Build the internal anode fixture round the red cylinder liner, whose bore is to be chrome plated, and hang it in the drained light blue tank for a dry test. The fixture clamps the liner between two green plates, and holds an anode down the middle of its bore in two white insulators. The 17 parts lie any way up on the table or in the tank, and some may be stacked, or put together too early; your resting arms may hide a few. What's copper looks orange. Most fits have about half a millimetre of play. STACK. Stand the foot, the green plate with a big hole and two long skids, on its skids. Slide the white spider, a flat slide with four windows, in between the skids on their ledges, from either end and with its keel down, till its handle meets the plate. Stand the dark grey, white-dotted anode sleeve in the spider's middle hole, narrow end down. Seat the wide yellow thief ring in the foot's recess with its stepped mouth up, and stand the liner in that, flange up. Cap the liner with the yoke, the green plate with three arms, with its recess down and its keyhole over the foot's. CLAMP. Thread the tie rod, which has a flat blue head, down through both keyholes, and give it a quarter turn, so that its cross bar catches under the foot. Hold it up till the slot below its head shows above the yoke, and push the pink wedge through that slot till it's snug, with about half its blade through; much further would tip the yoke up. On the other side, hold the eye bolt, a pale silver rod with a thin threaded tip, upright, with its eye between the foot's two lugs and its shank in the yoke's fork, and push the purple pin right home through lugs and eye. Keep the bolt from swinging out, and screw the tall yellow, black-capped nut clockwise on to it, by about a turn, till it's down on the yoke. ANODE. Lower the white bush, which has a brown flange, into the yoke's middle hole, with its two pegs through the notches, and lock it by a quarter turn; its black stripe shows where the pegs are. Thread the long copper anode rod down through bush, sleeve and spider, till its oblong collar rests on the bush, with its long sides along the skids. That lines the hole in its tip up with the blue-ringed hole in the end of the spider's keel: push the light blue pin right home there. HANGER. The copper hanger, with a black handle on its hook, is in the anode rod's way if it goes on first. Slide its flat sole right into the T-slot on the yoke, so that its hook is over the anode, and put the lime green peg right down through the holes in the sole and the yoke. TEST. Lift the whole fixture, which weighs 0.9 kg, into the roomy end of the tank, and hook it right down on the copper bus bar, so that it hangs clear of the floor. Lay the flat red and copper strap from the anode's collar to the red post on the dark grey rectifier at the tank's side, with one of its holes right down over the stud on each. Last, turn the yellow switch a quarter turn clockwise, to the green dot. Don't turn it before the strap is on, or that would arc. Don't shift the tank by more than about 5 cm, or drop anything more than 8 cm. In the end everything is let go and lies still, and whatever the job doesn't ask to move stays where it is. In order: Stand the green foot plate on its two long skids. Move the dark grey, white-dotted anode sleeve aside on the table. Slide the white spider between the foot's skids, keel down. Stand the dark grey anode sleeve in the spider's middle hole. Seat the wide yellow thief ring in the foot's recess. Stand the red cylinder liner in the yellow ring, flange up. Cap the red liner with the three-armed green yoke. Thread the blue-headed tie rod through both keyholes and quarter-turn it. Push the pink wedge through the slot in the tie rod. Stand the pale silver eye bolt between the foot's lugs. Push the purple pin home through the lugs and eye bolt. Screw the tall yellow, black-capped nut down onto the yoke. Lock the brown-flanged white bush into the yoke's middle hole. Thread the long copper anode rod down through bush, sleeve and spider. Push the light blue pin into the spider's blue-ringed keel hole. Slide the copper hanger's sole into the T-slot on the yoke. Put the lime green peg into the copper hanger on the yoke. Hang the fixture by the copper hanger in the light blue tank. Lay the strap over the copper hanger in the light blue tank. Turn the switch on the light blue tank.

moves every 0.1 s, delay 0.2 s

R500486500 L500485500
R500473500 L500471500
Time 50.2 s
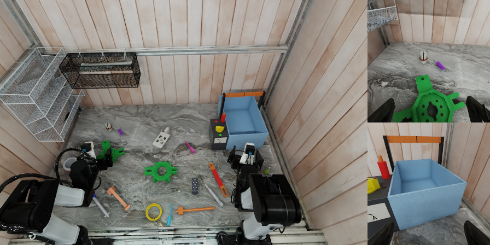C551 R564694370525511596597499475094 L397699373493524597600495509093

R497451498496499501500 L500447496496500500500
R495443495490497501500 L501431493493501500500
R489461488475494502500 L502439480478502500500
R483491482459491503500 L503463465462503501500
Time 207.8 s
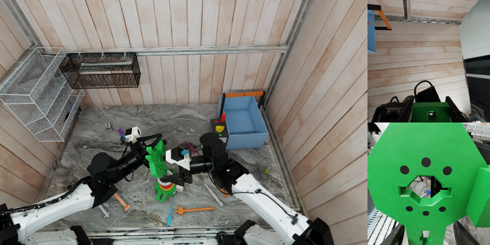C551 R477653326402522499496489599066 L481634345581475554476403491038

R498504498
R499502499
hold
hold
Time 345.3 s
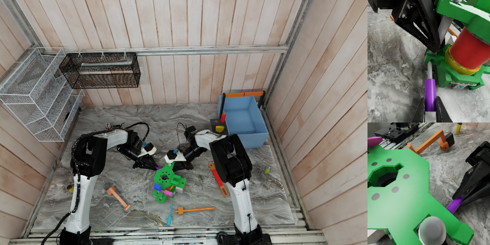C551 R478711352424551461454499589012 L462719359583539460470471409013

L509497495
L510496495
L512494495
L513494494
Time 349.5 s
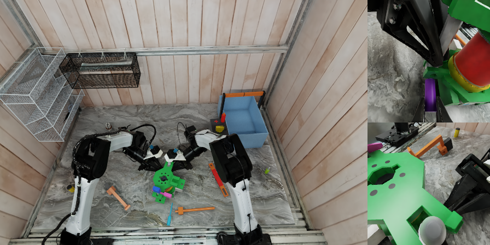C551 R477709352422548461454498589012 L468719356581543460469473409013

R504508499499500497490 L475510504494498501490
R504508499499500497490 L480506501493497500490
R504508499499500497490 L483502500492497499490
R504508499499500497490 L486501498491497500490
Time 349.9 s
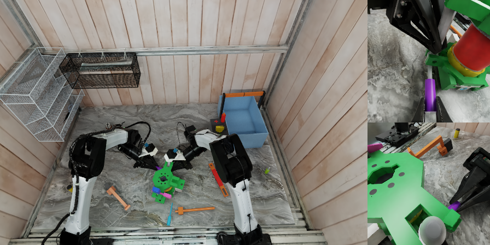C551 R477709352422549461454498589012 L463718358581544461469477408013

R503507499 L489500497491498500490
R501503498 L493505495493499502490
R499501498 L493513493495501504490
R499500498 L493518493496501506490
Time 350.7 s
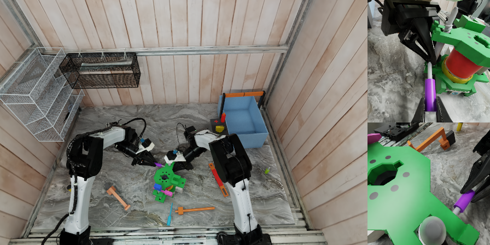C551 R478712352424552461453499588012 L462712360586536463471475408013

R499497498 L493525493497502508490
R499497499 L492525493497502508490
R499497499 L491525493497501508490
R499497499 L491524493497501507490
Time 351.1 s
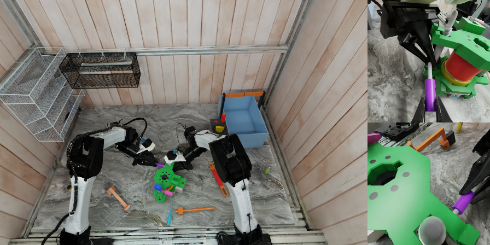C551 R478712352424552461453499588012 L463711360586536463471474408013

R499498500 L491524493497501507490
R499498500 L491524494497502507490
L490525494497502508490
L490525494497502508490
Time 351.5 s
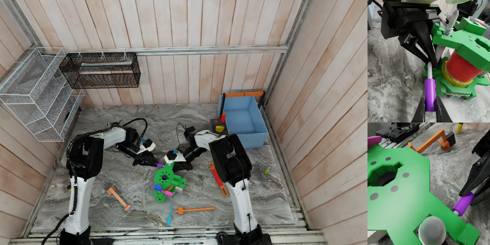C551 R478712351424551460453500588012 L464711359586536464471474408013

L490524494497502508490
L491523494498502507490
L493520495498502507490
L495517496498502505490
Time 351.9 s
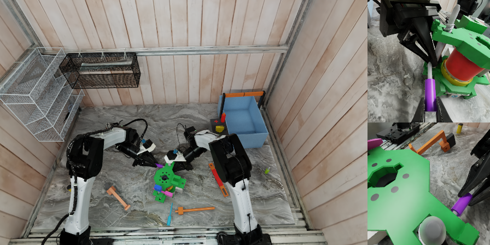C551 R478711351424550460453500588012 L463712359585537463471474408013

L496513497498501504490
L498508499
L498508499
L498508499
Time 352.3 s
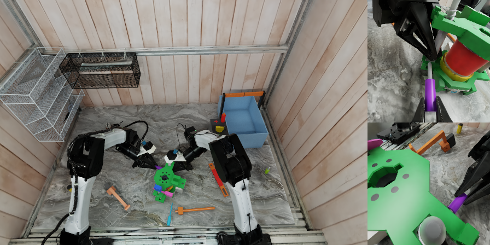C551 R478711351424550460453500588012 L463715358584539462471472409013

L498507499
L498507499
L498507499
L498507499
R501500502501502500490 L497504500500501502490
R502500503501503500490 L497502500
R502499503501503500490 L494500501500501501490
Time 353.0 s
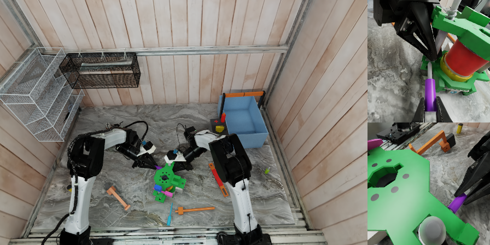C551 R478711351424550460453500589012 L462715358584538462472471409013

R502496503 L492498502
R502495502 L491501503502502502490
R502495502 L491503504503503503490
R502495502 L496494506503502500490
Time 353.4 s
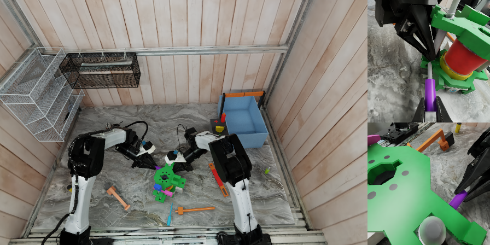C551 R478713351423550461455501589012 L461717357583540460472468409013

R502495502 L501489506503500498490
R502495502 L503487505502499496490
R502495502 L505487504501498495490
R502495502 L506488503501498495490
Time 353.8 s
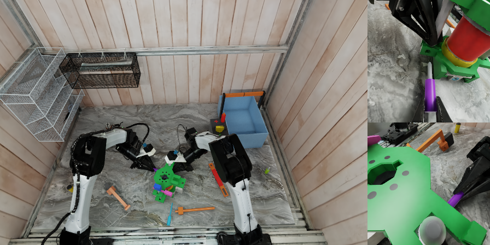C551 R478712351422549461456501590012 L459721357579545458470468410013

R501497502 L506487504501498495490
L506487503501498495490
L505487503500498495490
L505487503500498495490
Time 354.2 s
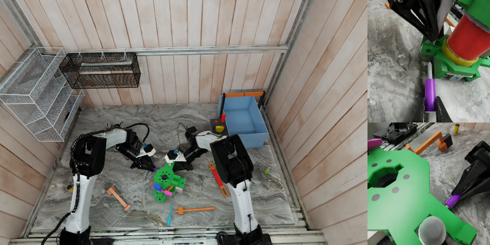C551 R478711352422550462456499590012 L459721358579545458470469410013

L505486503500498495490
L505486503500498495490
L505486503500498495490
L505486503500498495490
L505487503500498495490
L504489503501498496490
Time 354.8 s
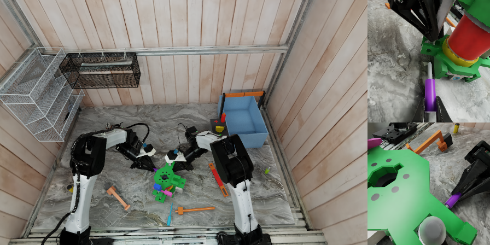C551 R478711352422550462456499590012 L459721358579545458470468410013

L502491503502499497490
L501493503
L501495502
L501495501
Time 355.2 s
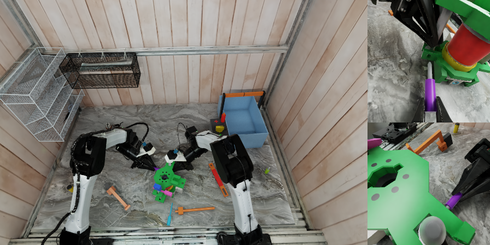C551 R478711352422551462456499590012 L460719358581541459471468410013

L500496501
L500497502
L500499501
hold
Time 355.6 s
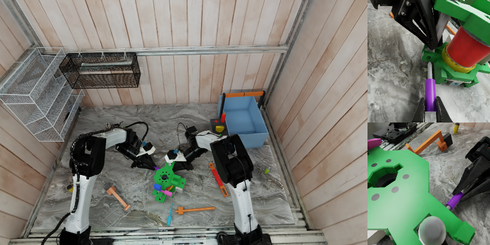C551 R478711352422551462456500590012 L460718358582541460470470409013

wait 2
R500502500 L500500501
R501502500 L501499501
R501502500 L501499501
R501502500 L502498501
R501502500 L502498501
R501502500 L503498500
R501502500 L503498500
R501502500 L504499500
R501502500 L503500499
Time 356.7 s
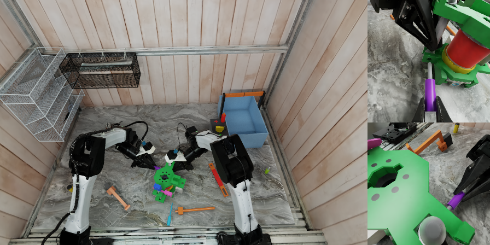C551 R478711352422551462456500590012 L461718359582542460470471409013

R501502500 L503501499
R500502500 L503500499
R500502500 L503500498
R500502499 L503500498
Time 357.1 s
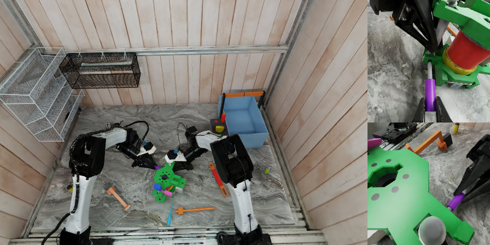C551 R478711352422551462456499590012 L461717359582542460470472409013

R500502499 L503501498
R500502499 L503501497
R500502499 L503502497
R500502499 L503502496
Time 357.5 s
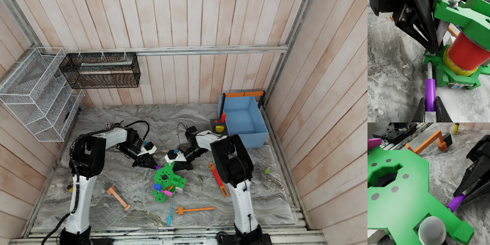C551 R478711352422551462456499590012 L462717359582542460470472409013

L503502496
L502502496
L502502496
L502502496
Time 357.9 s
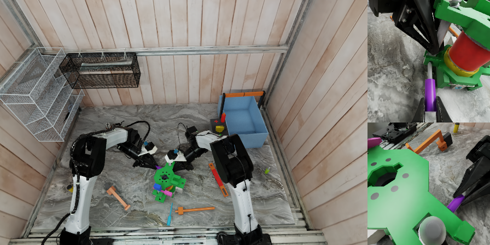C551 R478711352422551462456500590012 L462718359581542460470473409013

L502501497
L502501498
hold
hold
